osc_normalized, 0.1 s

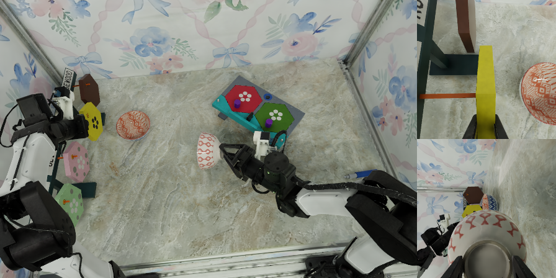R 334 -13 133, 69 69 -22, -10 -21 -97, 49. L 473 416 139, 63 -10 -77, -4 -99 10, 15. Camera 3 52 853, 47 -2 -88, -9 -100 -2

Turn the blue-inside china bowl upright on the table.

[0.000, 0.000, 0.000, 0.000, 0.000, 0.000, 0.85, 0.001, -0.006, 0.004, -0.002, -0.004, -0.004, 1.00]
